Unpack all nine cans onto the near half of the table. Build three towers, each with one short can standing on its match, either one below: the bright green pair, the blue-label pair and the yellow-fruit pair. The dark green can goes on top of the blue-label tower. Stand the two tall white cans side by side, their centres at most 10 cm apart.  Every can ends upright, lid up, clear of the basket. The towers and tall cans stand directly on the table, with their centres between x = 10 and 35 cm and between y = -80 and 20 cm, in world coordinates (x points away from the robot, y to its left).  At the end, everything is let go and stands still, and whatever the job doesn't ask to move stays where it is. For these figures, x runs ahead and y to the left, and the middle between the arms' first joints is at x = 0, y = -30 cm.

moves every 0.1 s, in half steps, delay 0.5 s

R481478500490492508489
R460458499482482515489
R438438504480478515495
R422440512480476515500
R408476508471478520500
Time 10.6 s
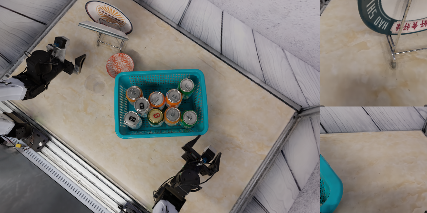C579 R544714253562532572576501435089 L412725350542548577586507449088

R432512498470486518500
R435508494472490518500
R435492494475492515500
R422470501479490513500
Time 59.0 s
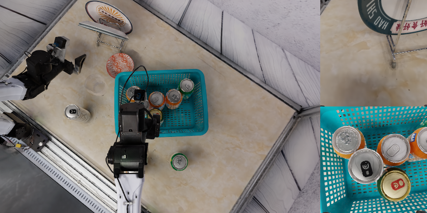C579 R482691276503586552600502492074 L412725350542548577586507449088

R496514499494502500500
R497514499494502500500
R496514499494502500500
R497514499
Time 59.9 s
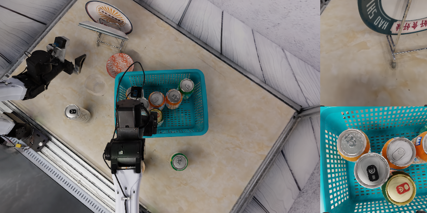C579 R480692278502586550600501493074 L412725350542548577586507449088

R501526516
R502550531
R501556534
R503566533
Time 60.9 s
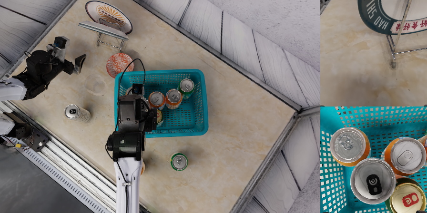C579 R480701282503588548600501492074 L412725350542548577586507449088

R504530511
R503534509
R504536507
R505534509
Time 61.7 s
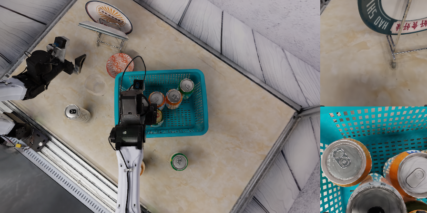C579 R480708288503587550600501492074 L412725350542548577586507449088

R503518497
R503518497
R503520497
R503516497
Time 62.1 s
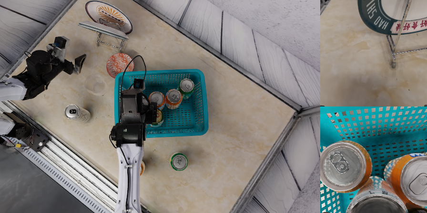C579 R480710289503587550600501492074 L412725350542548577586507449088

R504510499
hold
hold
hold
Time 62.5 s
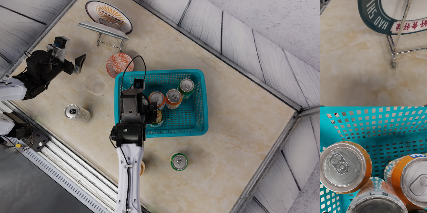C579 R480711289503587550600501492074 L412725350542548577586507449088

hold
hold
R497500499500498500468
R499500498500498500468
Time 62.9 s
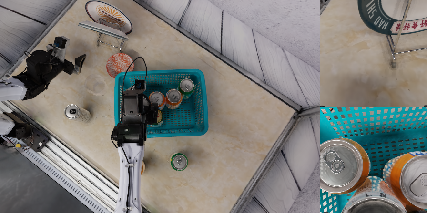C579 R481712289503587550600501492074 L412725350542548577586507449088

R499500498500500500484
R497500499500500500486
R497500499500500500485
R497500499500500500485
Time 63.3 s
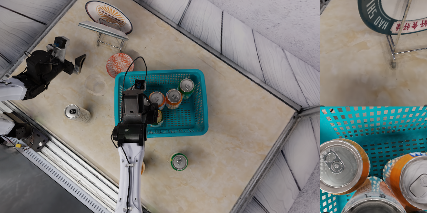C579 R481712289503587550600501493058 L412725350542548577586507449088

R494464500503498501490
R488428502504496501490
R472388486504494501490
R461352477506492500490
R450328470510492499490
R462356475515494499490
R463350466515496499490
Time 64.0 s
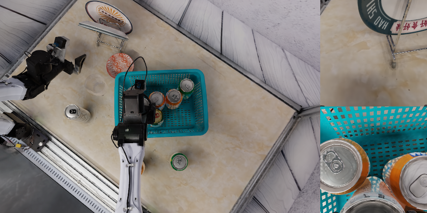C579 R481712288502588548600502493057 L412725350542548577586507449088

R456366462513498500490
R437366464513498500490
R417392467515496501490
R415422465513498502490
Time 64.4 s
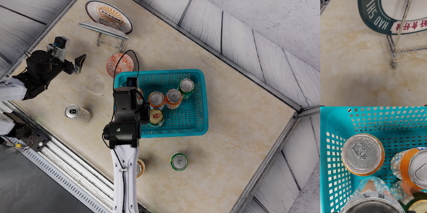C579 R473697285498589545600502500057 L412725350542548577586507449088

R422444467511500501490
R453446480513506502490
R454448490518506503490
R447454494520506504490
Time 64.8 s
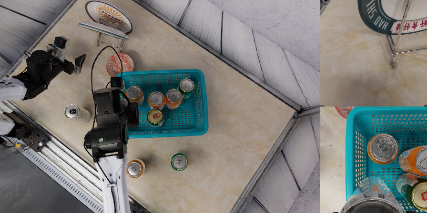C579 R463685280496589546600502506057 L412725350542548577586507449088

R442458496522506503490
R437482496521502506490
R446508501521502506490
R462514506521504506490
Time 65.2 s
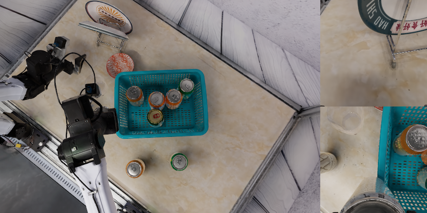C579 R451685274494591542599502511057 L412725350542548577586507449088

R468508513525504506490
R467500522528504509490
R466500524531504511490
R472482524529504511490
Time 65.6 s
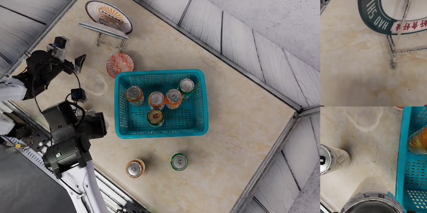C579 R441691271493591541599501514057 L412725350542548577586507449088

R474476530531506511490
R476470535532506513490
R478474535531506511490
R479474530528506509490
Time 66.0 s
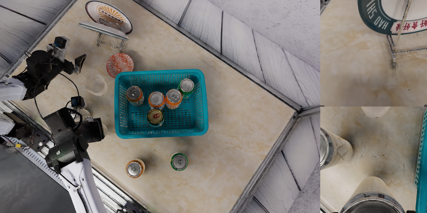C579 R436705268494592538599500516057 L412725350542548577586507449088

R480464530528506509490
R486460528526506508490
R492466522519506506490
R497472516514506504490
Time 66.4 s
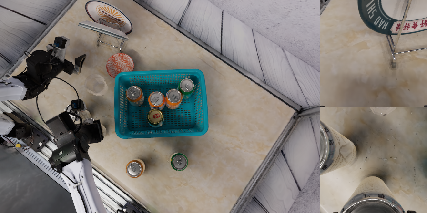C579 R434711269492591540599501516057 L412725350542548577586507449088

R499476511513506502490
R501482508511506503490
R502488506509506501490
R502488506509506501490
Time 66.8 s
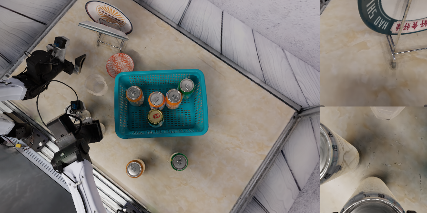C579 R433713270491589545599502516057 L412725350542548577586507449088

R502488506509506501490
R502488506506506500490
R502488506506506500490
R502488506506506500490
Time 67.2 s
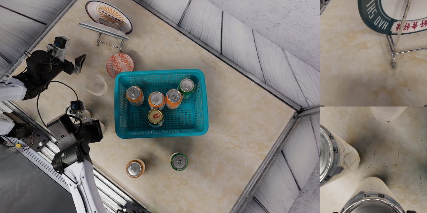C579 R433713270491588546599502516057 L412725350542548577586507449088

R502488506506506500490
R502488506506504500490
R502488506506504500490
R502488506
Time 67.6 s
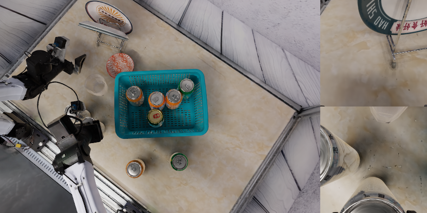C579 R433713270490588546599502516057 L412725350542548577586507449088

R501488504
R501488504
R501488504
R499488504
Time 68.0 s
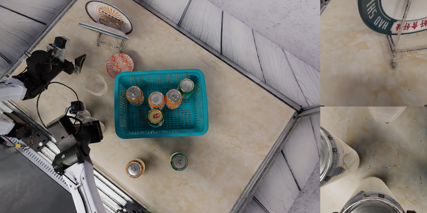C579 R433713270491588547599502515057 L412725350542548577586507449088

R499490503
R497490503
R496490501
R496490501
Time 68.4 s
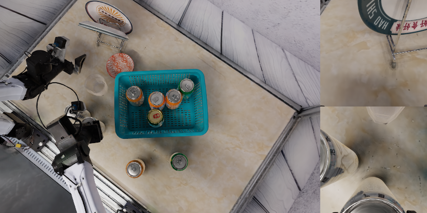C579 R433713271492587548599501514057 L412725350542548577586507449088

R497494503
R496500501
R496502501501498502520
R497502503501498502520
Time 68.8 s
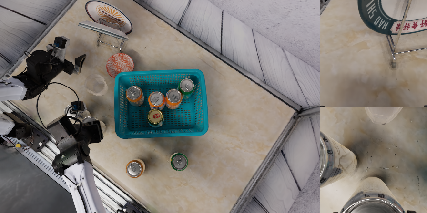C579 R433713271493587548599501513057 L412725350542548577586507449088

R497500503501498502516
R499512496
R502522493492498496500
R503524491491498497500
R508490493489512497500
R513456494489526497500
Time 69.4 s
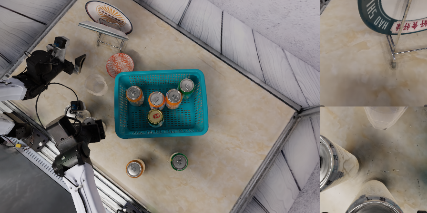C579 R432710272491585552599503513076 L412725350542548577586507449088

R531436504489540499500
R551444508487548498500
R577478504480552496500
R594504504475556494500
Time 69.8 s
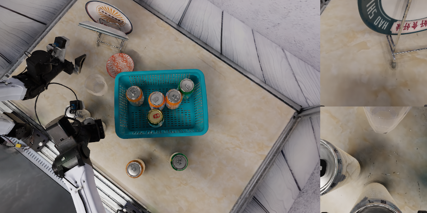C579 R433710272491585552599503513077 L412725350542548577586507449088

R578520499477542493500
R577522502479542494500
R578522506482542497500
R563522506484534497500
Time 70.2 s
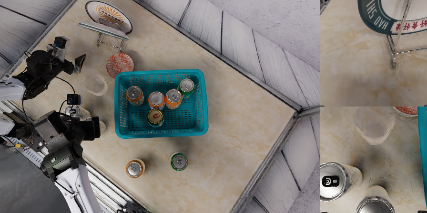C579 R435694276497584555600507495077 L412725350542548577586507449088

R573524511487538498505
R576528513485540499505
R561526511487534498500
R572528514487538498500
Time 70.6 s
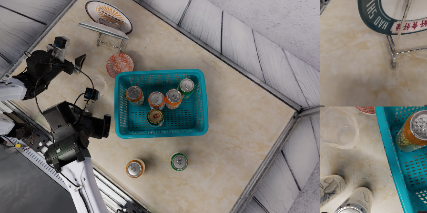C579 R447693278508587548596506474077 L412725350542548577586507449088

R578530512487540500500
R563528511487534500500
R574530513487538500500
R576530513487540500500
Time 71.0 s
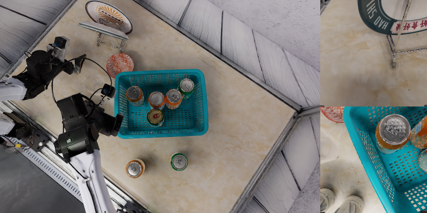C579 R458693282515588544590506456081 L412725350542548577586507449088

R562530509487534500500
R573532509488538502500
R577534510488540502500
R564530508488534502500
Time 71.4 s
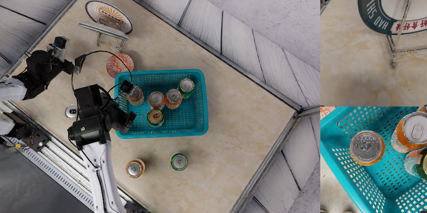C579 R468694285521589539581507442081 L412725350542548577586507449088

R572534507488538502500
R574536507486540503500
R561532505488534502500
R565534504488534502500
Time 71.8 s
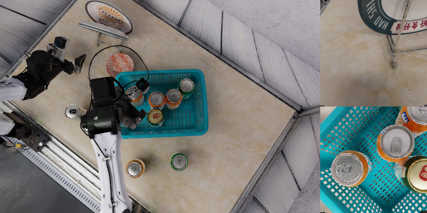C579 R478696289525590535569508428081 L412725350542548577586507449088

R558534497486532503500
R555532501488530502500
R550534498486528503500
R542536492486524503500
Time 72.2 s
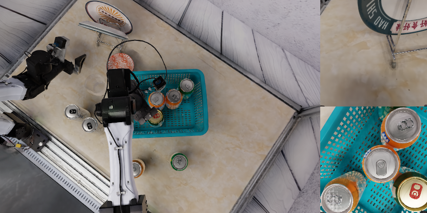C579 R489697293529591530555510417081 L412725350542548577586507449088

R533534491486520503500
R528532489486516503500
R526532489486514503500
R524532490486514503500
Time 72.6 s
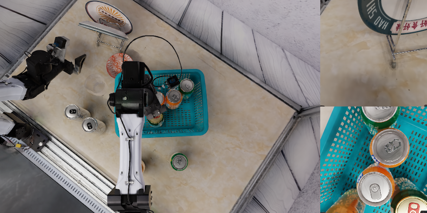C579 R497698295531591526543511410081 L412725350542548577586507449088

R524534490486514503500
R525534492486514503500
R520534489486512503500
R513534487485508501500
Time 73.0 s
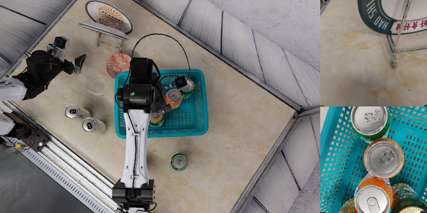C579 R501698296532592524536512408081 L412725350542548577586507449088

R508534485485506501500
R506532485485504501500
R506532485485504501500
R506532485485504501500
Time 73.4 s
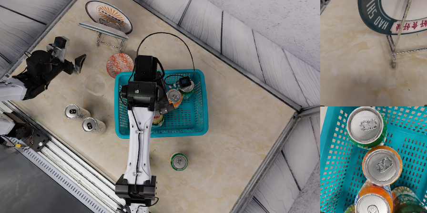C579 R504698298532592523532512406081 L412725350542548577586507449088

R505528490490504501500
R506518492494504500500
R504506494
R503502495
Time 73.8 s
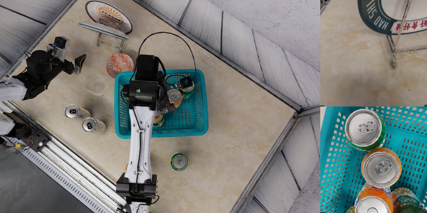C579 R504699297532592522531511406081 L412725350542548577586507449088

R501502496
hold
hold
hold
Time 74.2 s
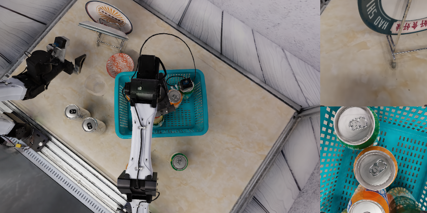C579 R505702296532593517529508405081 L412725350542548577586507449088

hold
hold
hold
R511524507498498501500
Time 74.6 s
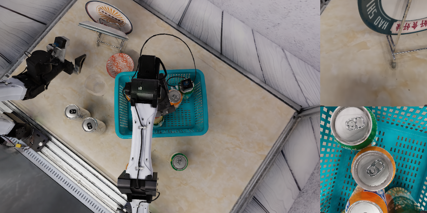C579 R505703295532593516529507404081 L412725350542548577586507449088

R521552512494498502500
R523554513494498502500
R523558520
R518560521496496501500
R513558521496494501500
R511554521499494503500
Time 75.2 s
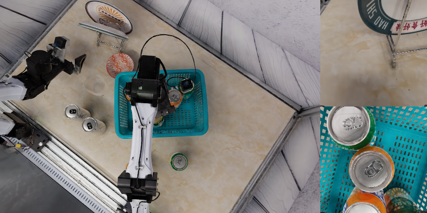C579 R506705295533593514528505404081 L412725350542548577586507449088

R510540516
R507532515
R505528515
R503530514
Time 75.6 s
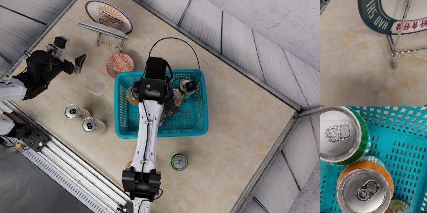C579 R510713296533594511527502404081 L412725350542548577586507449088

R502528512
R503526514
R504530511
R502528512
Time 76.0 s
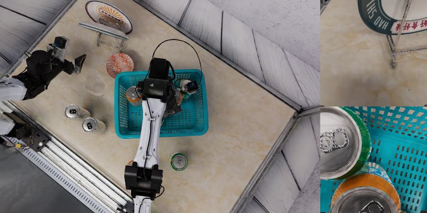C579 R512718297533594511527502404081 L412725350542548577586507449088

R499524511
R497518509
R496516508
R496516506
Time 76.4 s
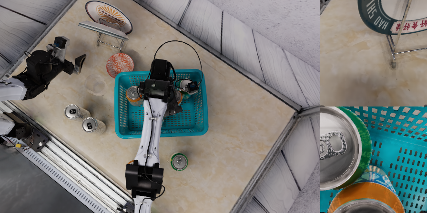C579 R513720297533594511527502404081 L412725350542548577586507449088

R496514506
R496514506
R495510504
R497504503
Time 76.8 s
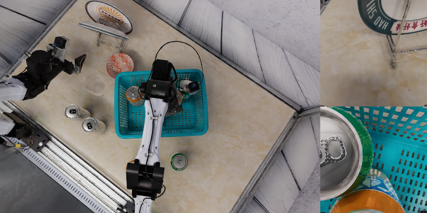C579 R513721298533594512527502404081 L412725350542548577586506449088

R499498503
R499496503
R500496500
R500496500
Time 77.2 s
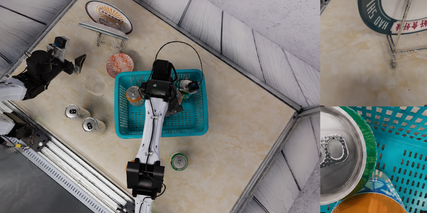C579 R513724298532594511529502404081 L412725350542548577586506449088

R500496500
R500496500
R500496500
R500496500
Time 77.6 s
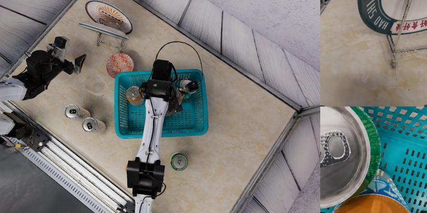C579 R513724298531594512529502404081 L412725350542548577586506449088

R500496500
R500496500500500500469
R500496500500500500469
R500496500500500500484
R500496500500500500485
R500496500500502500485
R500496500500502500485
R506466494501498497490
R513436489503496495490
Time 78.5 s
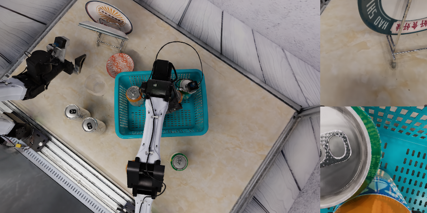C579 R513724299531594512529502404066 L412725350542548577586506449088

R529402467504494494490
R543374452506492494490
R550354430509490495490
R538368445511492494490
R534370438511490494490
R533386430509486495490
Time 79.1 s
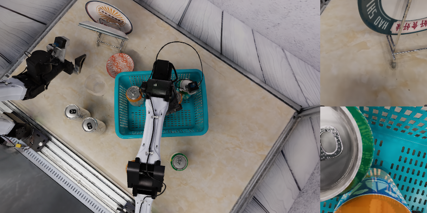C579 R513722296530595509531499405066 L412725350542548577586506449088

R538390413505484496490
R542400406507486496490
R545410409510488492490
R537430420510488492490
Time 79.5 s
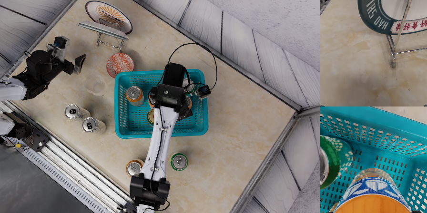C579 R522707288531595511532500405066 L412725350542548577586506449088

R532450430513486494490
R534464438515484493490
R537470439516486492490
R540474442518486490490
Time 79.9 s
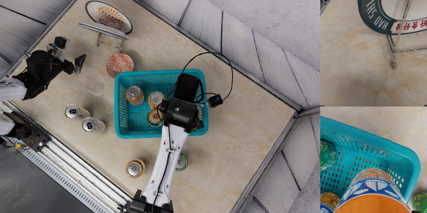C579 R528696273529595511536499407066 L412725350542548577586506449088

R541480446517486488490
R539488447517484488490
R530482471517486488490
R532490475517486488490
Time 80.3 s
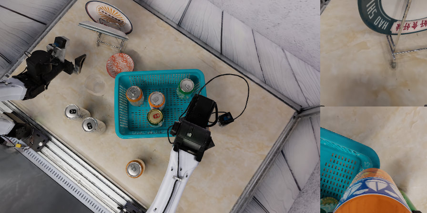C579 R533695259527596510539498408066 L412725350542548577586506449088

R536498475519486487490
R538512462517486488490
R533498474516490486490
R535498480516488484490
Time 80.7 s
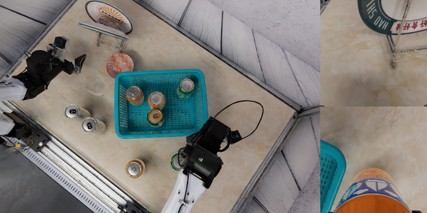C579 R538697246526596510542498409066 L412725350542548577586506449088

R540502482520486483490
R543514471518486484490
R539502478516490484490
R540502482515488482490
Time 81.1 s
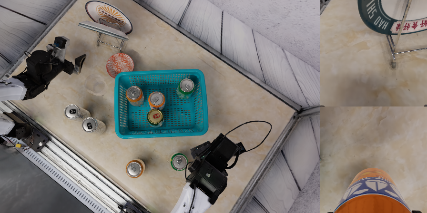C579 R542703237525596511544499410066 L412725350542548577586506449088

R544506485517486482490
R543516477517486482490
R539506483515488482490
R535504497515486480490
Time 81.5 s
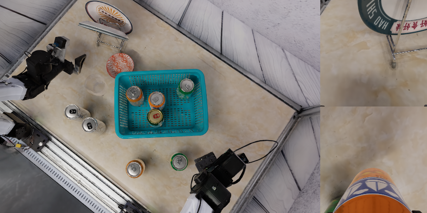C579 R546710229524596512546499411066 L412725350542548577586506449088

R533500510516486480490
R529502511516486480490
R528500509515490482490
R527490512513492483490
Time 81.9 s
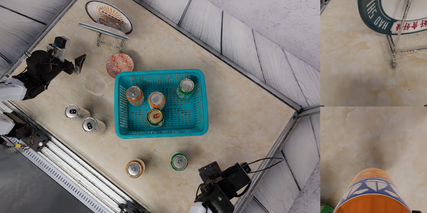C579 R550717222523596512548500412066 L412725350542548577586506449088

R522488516513494483490
R516490518512494485490
R511496515511496490490
R509494514509496490490
